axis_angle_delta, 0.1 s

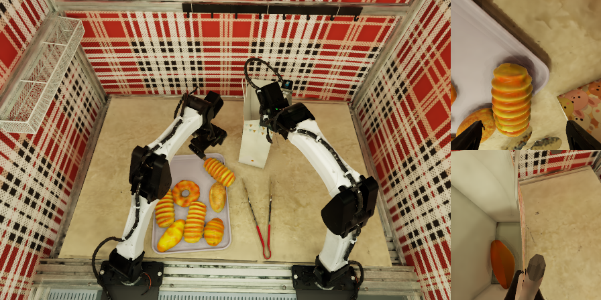R 451 -156 261, 67 -19 -72, -28 -96 0, 2. L 412 67 109, 0 -16 -99, 72 -68 11, 82. Camera -125 15 970, 53 0 -85, 2 -100 1

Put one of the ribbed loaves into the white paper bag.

right position: 0.0 0.0 0.0; gripper: 0.0
left position: -1.7 0.6 -2.0; rotation: 0.35 0.93 0.09 6.7; gripper: 8.3
